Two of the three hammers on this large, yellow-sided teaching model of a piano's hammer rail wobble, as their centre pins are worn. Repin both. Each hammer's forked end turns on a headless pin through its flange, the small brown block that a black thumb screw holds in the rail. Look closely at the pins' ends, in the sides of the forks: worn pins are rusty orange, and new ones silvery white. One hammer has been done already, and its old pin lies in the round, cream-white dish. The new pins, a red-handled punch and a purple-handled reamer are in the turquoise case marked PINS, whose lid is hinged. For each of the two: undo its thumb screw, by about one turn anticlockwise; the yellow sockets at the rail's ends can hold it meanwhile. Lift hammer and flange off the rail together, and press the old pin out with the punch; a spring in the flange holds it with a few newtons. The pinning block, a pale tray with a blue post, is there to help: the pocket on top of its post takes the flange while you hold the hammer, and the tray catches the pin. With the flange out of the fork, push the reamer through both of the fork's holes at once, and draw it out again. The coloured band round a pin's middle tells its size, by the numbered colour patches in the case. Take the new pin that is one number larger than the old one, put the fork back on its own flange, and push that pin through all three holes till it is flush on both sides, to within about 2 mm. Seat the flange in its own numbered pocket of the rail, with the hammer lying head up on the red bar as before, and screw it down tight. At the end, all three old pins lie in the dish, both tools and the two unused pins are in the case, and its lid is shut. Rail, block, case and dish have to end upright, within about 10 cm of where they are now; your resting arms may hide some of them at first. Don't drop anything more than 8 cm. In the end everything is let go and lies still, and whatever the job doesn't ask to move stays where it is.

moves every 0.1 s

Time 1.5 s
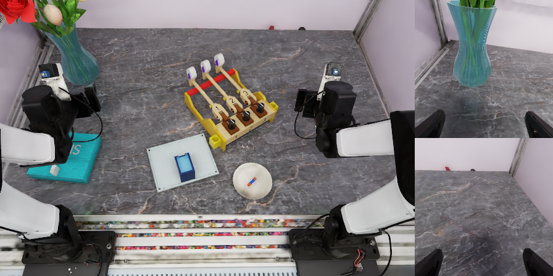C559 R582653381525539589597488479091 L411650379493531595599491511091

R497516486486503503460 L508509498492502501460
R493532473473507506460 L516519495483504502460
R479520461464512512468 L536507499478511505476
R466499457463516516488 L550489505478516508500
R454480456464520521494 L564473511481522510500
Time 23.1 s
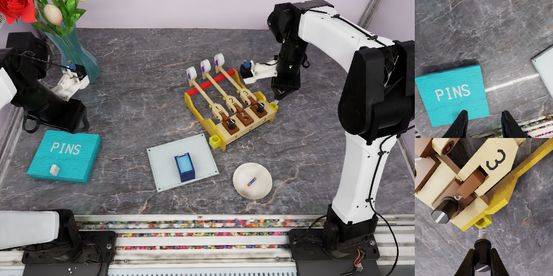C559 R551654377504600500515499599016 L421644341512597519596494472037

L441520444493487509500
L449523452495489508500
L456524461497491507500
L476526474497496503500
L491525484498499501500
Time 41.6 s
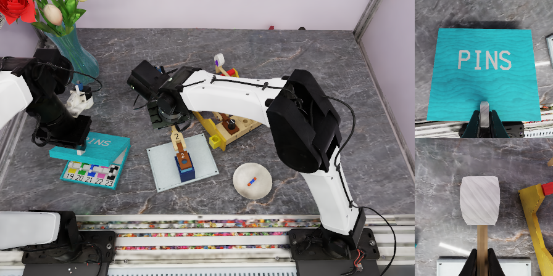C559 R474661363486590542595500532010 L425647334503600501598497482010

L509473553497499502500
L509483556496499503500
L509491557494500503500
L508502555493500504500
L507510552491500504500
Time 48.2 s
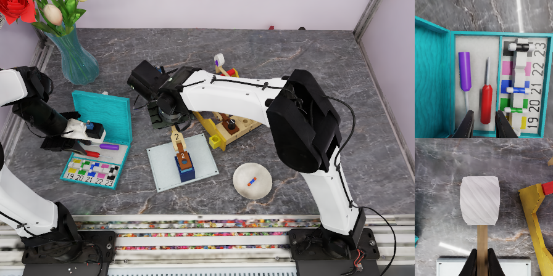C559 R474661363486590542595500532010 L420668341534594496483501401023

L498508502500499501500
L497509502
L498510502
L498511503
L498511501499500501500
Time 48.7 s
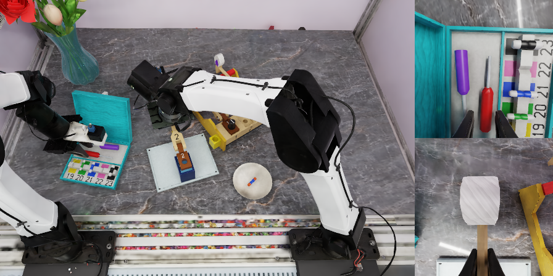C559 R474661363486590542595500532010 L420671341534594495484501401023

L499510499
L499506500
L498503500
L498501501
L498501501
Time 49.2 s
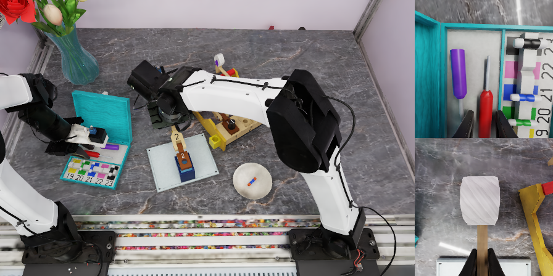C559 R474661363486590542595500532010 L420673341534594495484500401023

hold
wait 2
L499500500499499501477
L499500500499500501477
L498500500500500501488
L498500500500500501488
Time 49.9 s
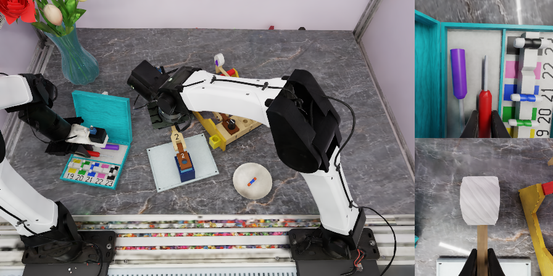C559 R474661363486590542595500532010 L420673341534594495484500401013

L499500500500500501488
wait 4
L500492496498500501490
L502483491496499500490
L502471499500497501490
L504460508506495501490
L519462510520485504490
L535469505531476507490
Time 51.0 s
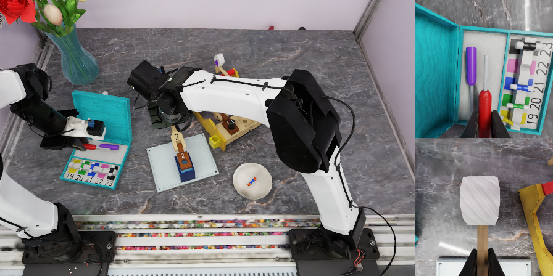C559 R474661363486590542595500532010 L421665341528596505491508401013

L549479491536469507490
L549483490539463506490
L549482496539462499490
L550481498538463492490
L546485502529471488490
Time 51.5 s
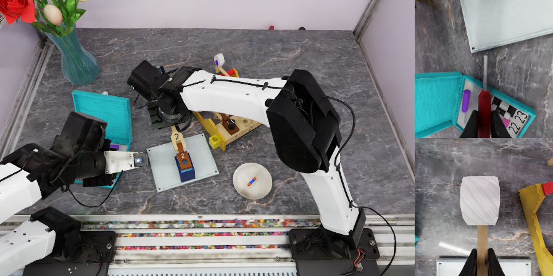C559 R474661363486590542595500532010 L446661328516585550508549413013

L541490504519478486490
L528495508510483488490
L524499507505490490490
L517497507504494491490
L513494507505496492490
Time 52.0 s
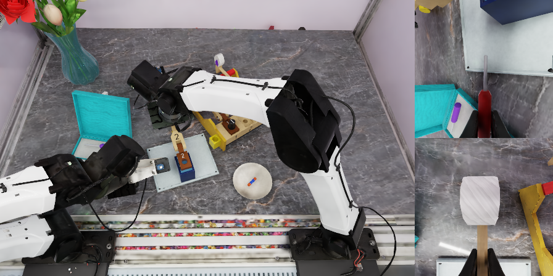C559 R474661363486590542595500532010 L454664327512582555521553417013

L511490508505498492490
L510491507505499493490
L509492506504499494490
L510492505504500494490
L508493505504500495490
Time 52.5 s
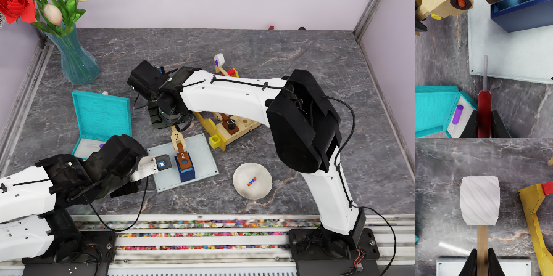C559 R474661363486590542595500532010 L455663328514581558524554419013

L505495503503500496490
L503497502
hold
hold
hold
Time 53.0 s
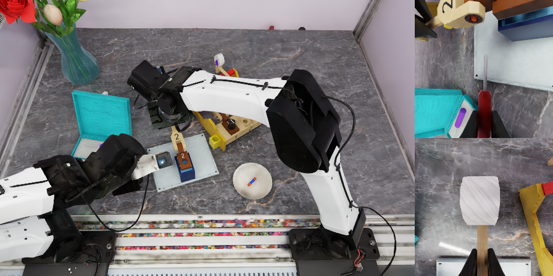C559 R474661363486590542595500532010 L457662329517579560526555420013

L499502499
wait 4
R499501502 L501500501
R498502503501501501491 L503499502501500500490
R498504504 L507498503
R497506505502501501491 L510495505
R498508504 L511494506
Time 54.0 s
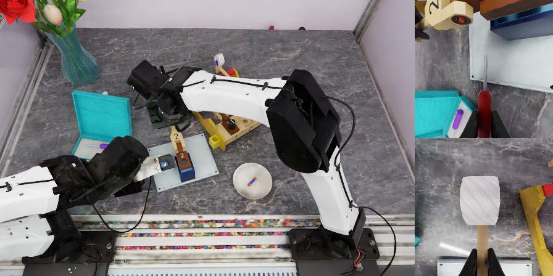C559 R474661363485589542595501532010 L457664328515580558524554420013

R499510503503501501491 L512491507503499497490
R500511501 L513489508503499496490
R501510500502501500491 L512488507503500496490
R499503502 L510488507502500497490
R499501502 L508489506502500497490
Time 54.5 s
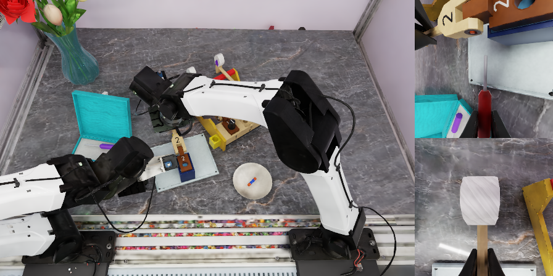C559 R475664362485589542595501532010 L459664329515580559524555420013

R499500502 L507489506502500497490
R500500502 L506490505502500497490
R500500502 L506490505502500498490
R500500502 L506491504
R500500502 L503494503
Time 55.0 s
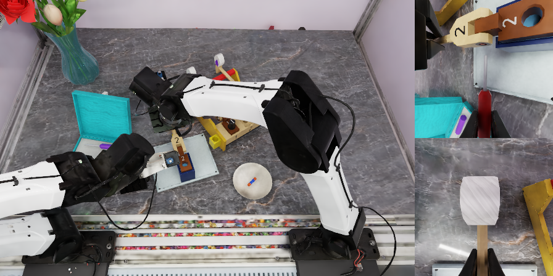C559 R474664362485589543595501532010 L461661330517578560525555421013

R500500502
R501500502
hold
hold
L502501501
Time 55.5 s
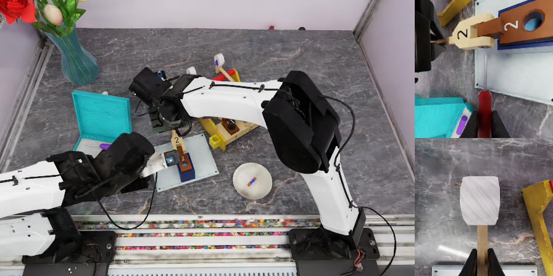C559 R474664363485589544595501531010 L461661330517578560525556421013

L506501502
L506500502
L505498502
L503497502
L502497502
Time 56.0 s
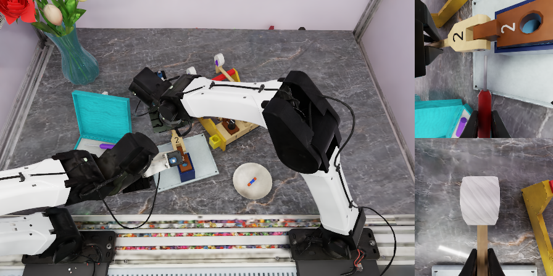C559 R474664363485589544595501531010 L462662330516579560524556420013

L502498501
L502498501
L502498501
L501498501
hold
hold
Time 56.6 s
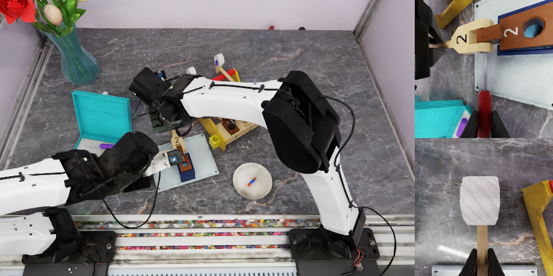C559 R474664363485589544595501531010 L462661331517578560525556421013

hold
hold
hold
L499501500
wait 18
L500500500
L500499501
hold
hold
hold
hold
hold
hold
hold
L500498502
L500497502
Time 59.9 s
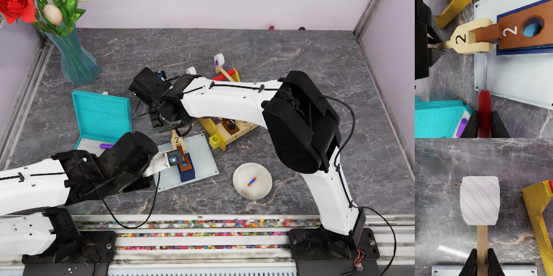C559 R474664363485589544595501531010 L462662331517578560524556421013

L500497501
L501497501
L501497501
L501497501
L501497501
L501497501
L501497501
hold
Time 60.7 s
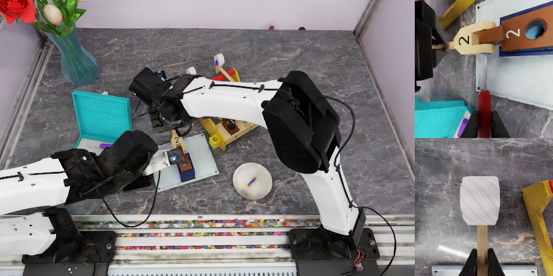C559 R474664363485589544595501531010 L462661331517578560525556421013

hold
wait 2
L501500500
L503499500
L504499500
L505499500
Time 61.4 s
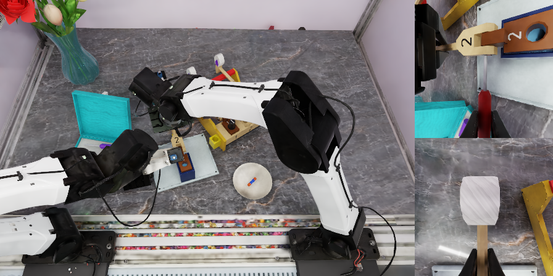C559 R474664363485589544595500531010 L463660331517578560525556421013

L505501499
L505502500
L506502500
L507501500
L507500500
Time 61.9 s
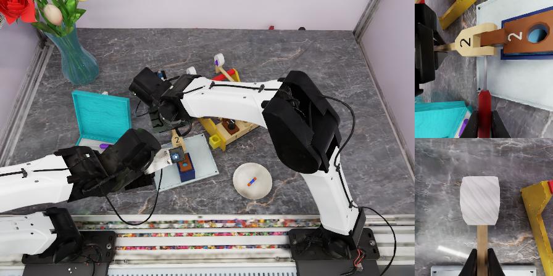C559 R475664363486589544595500531010 L463660332516579560524556421013

L507500500
L506500500
L506500500
L506500500
L506500499
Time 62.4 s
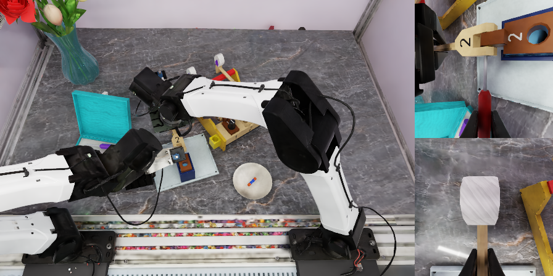C559 R475664363486589544595500531010 L463660332515578560525556421013

L506500499
L505500500
L505500500
L504500500
L504499500
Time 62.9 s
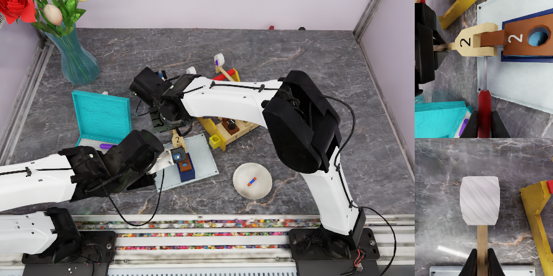C559 R475665363486589544595500531010 L464661332514578561525556421013

R498499499 L504499500
R498499499 L504499500
R498499499 L504499500
R498499500 L503499500
R498499500 L503499500
R498499500 L503499500
R498499500 L503499500
R498499500 L503499500
R498499500 L503499500
R498499500 L503499500
R498499500 L502499500
R498499500 L502499500
R498499500 L502499500
L503499500
L503499500
L503499500
L503500500
L504500500
L503499500
R499499502 L499500500501500500490
R499499502 L497500500
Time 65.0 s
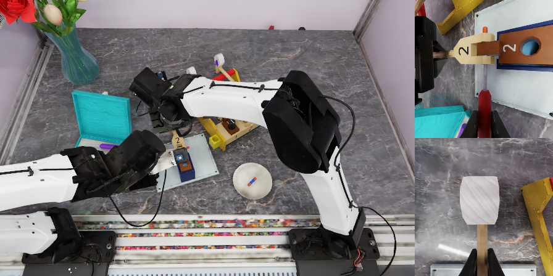C559 R475665362486589543595500531009 L466661331517578560525556421013

R499498502 L498500500
R499499502 L498500499
R499499502
R499499502 L499500499
R499499502
R499499502
R499499502
R499499502
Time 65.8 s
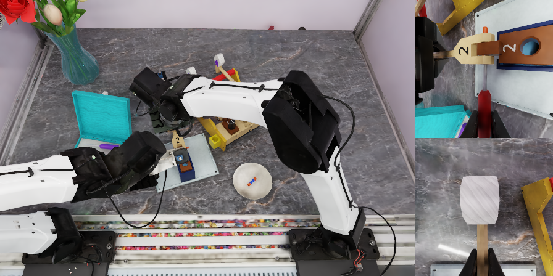C559 R475665362486589543595500531009 L466661331517578561525556421013

R499499502
R499499502
R499499502
R499499502
R499499502
R499499502
R499499502
R499499502
R500499502
R499499502
hold
L501500500
L503500501
L505500502
L507500503
L510500504
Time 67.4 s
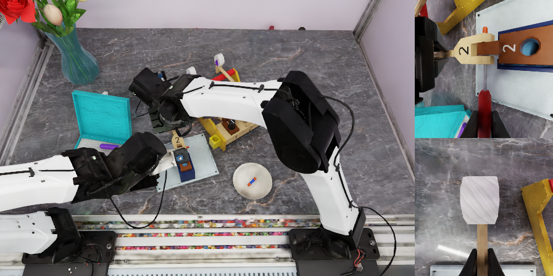C559 R475665363486589544595500531009 L466661331516577561525557422013

L513499505
R500498500 L515498506
R500496499 L517497506
R499496499 L518497506499501497490
R498496498 L518497505499501497490
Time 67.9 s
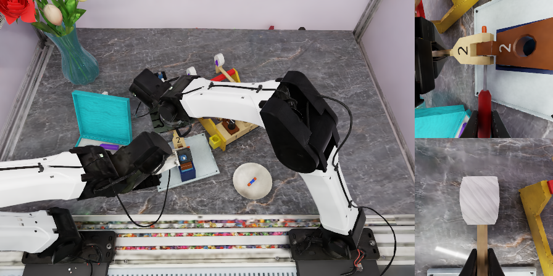C559 R475666363487589545595498531009 L466661332513578561524557422013

R498496497 L518496505499501496490
R497496497 L517496505500502496490
R497496497 L517496505500502495490
R498496497 L516496505500502495490
R498496498 L516496505500502495490
R498496498 L516496505500502495490
R498496498 L517496505500502495490
R498496498 L516496505500502495490
R498496498 L516496505500502495490
R498497498 L517496505500503495490
R498497498 L517496505500503495490
R498497498 L516496505500502495490
R499497498 L517496505500502495490
R499497498 L517496505500502495490
R499497498 L517496505500503495490
R499497498 L517496505500503495490
R499497498 L516496505500502495490
R499498498 L516496505500502495490
R499498498 L517496505500502495490
R499498499 L516496505500503495490
R499499498 L516496505500503495490
R499499498 L517496505500502495490
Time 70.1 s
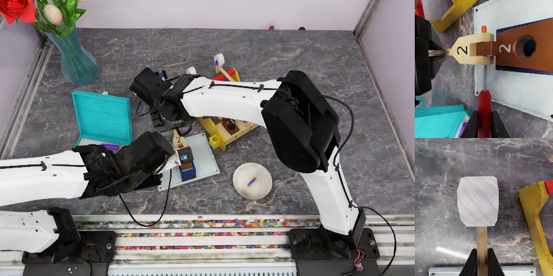C559 R475665364487588545595499530009 L466662332512578561524557422013

L516496505500502495490
L516496505500502495490
R499501499 L516496505500503495490
R499501499 L516496505500503495490
R499501499 L517496505500502495490
R499501499 L517496505500502495490
L514496504500502495490
L511497504500503495490
R500501499498500500492 L508498503500503495490
R501501500 L504498502499503495490
R501501500 L501500501499502495490
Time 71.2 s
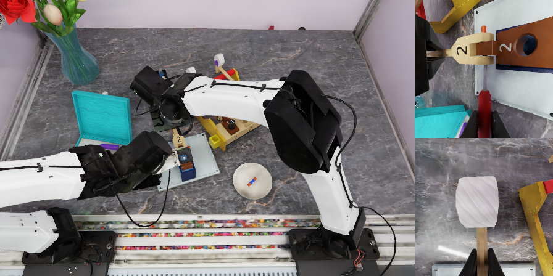C559 R475663363486589544595500531009 L466661332514578561524557422013

R501502501498501500492 L497502501499502496490
R502504502 L495503501
R502505503 L494504501
R503505505 L496505502
R505506506500502497492 L497505502
